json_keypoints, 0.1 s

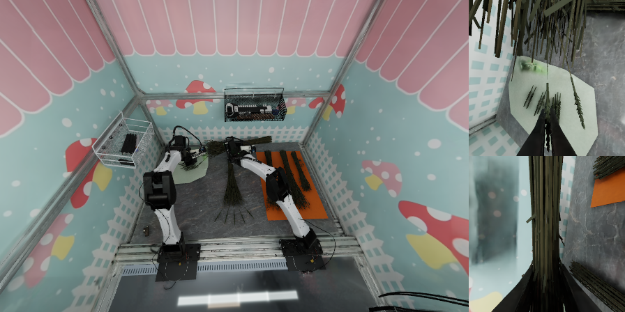R 580 -32 170, 88 -34 -34, -39 -9 -91, 37. L 505 273 120, 50 -23 -84, -84 -38 -39, 5. Camera -126 55 884, 65 -4 -76, -5 -100 2
{"right": {"points": [474.9, 9.0, 211.0, 591.2, -29.1, 195.7, 568.8, -34.3, 143.9]}, "left": {"points": [445.5, 300.6, 220.2, 494.4, 267.7, 115.0, 515.6, 277.4, 124.9]}}

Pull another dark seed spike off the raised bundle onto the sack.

{"right": {"points": [473.7, -1.2, 219.6, 582.4, -42.0, 187.8, 574.6, -43.8, 169.5]}, "left": {"points": [430.8, 325.0, 228.8, 483.7, 297.5, 124.2, 500.1, 305.5, 132.3]}}
